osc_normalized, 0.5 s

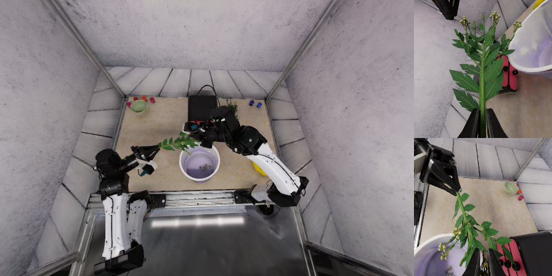R 251 37 377, 28 78 -56, 96 -17 24, 8. L 224 204 288, 57 -81 -15, -47 -17 -87, 7. Camera 3 18 900, 40 -8 -91, -5 -100 6

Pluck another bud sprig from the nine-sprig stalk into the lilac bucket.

[-0.222, -0.053, -0.348, 0.019, -0.015, -0.088, 0.83, 0.000, 0.000, 0.000, 0.000, 0.000, 0.000, 1.00]
